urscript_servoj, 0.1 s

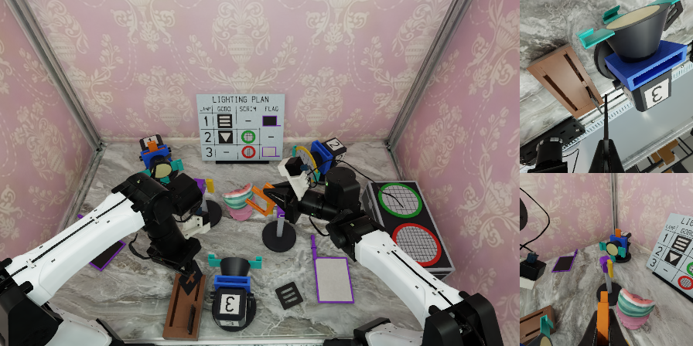R joints 21 70 46 11 -40 -3, 313 -72 272, 47 86 -22, 86 -50 -10, 8. L joints -38 85 80 -88 20 -11, 147 115 193, -25 -24 -94, -40 -86 32, 3. Camera -127 -39 879, 63 -1 -77, -1 -100 1
servoj([0.3611, 1.2205, 0.7943, 0.1865, -0.6932, -0.0542]) # right
rq_move(234) # right
servoj([-0.6607, 1.4854, 1.4036, -1.5380, 0.3442, -0.1971]) # left
rq_move(248) # left

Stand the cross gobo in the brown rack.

servoj([0.3610, 1.2205, 0.7943, 0.1865, -0.6949, -0.0542]) # right
rq_move(255) # right
servoj([-0.6996, 1.5735, 1.3511, -1.4845, 0.2109, -0.4592]) # left
rq_move(255) # left
